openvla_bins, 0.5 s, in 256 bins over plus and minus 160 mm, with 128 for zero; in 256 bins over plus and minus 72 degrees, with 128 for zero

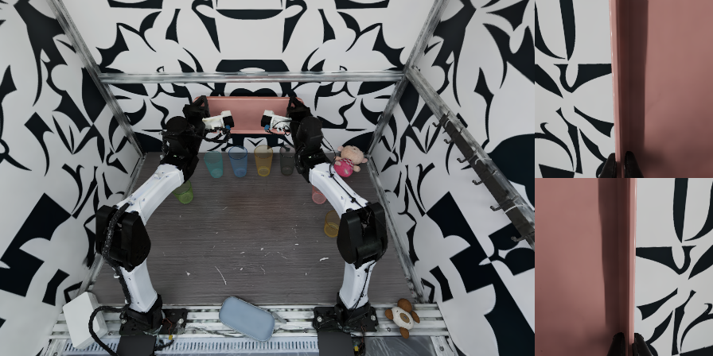R 83 -255 796, -15 -90 40, 1 -41 -91, 4. L -208 -256 791, 13 -91 39, -3 39 92, 4. Camera 902, 1 -62 -79

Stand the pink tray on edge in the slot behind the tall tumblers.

128 106 217 114 128 128 0 127 106 217 114 128 128 0
